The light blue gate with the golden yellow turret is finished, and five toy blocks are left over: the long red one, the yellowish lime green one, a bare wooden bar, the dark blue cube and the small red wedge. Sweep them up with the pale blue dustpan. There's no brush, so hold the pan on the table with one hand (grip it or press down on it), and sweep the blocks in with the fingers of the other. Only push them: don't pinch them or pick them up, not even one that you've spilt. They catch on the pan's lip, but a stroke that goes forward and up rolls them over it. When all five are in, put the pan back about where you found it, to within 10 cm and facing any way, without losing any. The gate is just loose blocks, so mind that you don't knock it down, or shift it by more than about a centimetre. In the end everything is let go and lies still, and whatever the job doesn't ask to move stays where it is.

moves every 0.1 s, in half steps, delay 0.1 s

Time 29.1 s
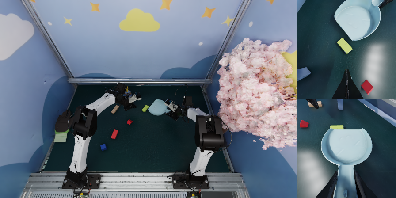C553 R537710378441570540555499584032 L482710390559579516530497405000

R497488463494484506490 L539516554504488500500
R497502470494488506490 L523522540504490500500
R498512476496492505490 L510528526503490501500
R500522479494494506490 L505532525504492503500
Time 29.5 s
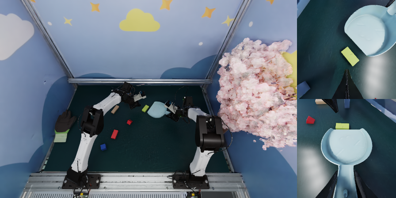C553 R537711376439570537550498587032 L487714395559579517532496405000

R500530479494494506490 L507530528505492502500
R499532478492496507490 L508526527507494501500
R499530478492496507490 L509516529509494500500
R501524481492496507490 L510510531511494499500
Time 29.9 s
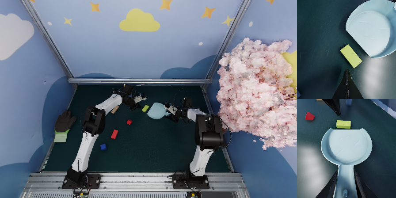C553 R537715375439571535548498588032 L487719395558580515533494406000

R500522484492496507490 L510508531511494499500
R499522482492498507490 L510510531511494499500
R499518482492498507490 L508508527511494499500
R501512481493498508490 L506502527511494499500
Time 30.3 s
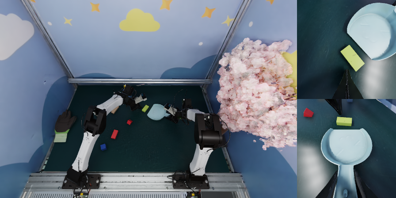C553 R537717375438571535547498588032 L488722396559579516533495406000

R501510481492498507490 L505498525511496499500
R500510479492498507490 L504500523509496500500
R500508479491500508490 L503500521507496501500
R500510479491500508490 L501500518507496501500
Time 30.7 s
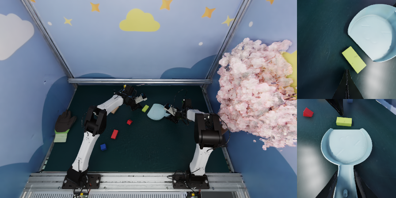C553 R537718375438570535547497588032 L489722397559579518534496406000

R501508481491500505490 L501498513505496502500
R498506485493500504490 L500496509
R499504489495500503490 L500498504
R498502492
